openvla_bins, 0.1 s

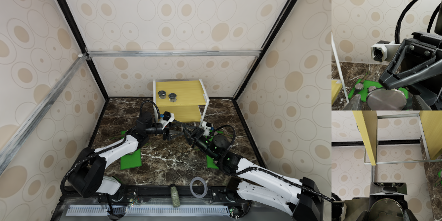R 95 92 680, -70 -54 46, 0 65 76, 39. L 76 91 684, 100 0 3, 2 74 -67, 56. Camera 876, 1 -64 -77

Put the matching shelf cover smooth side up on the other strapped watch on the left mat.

128 128 128 128 128 128 95 128 128 128 128 128 128 149
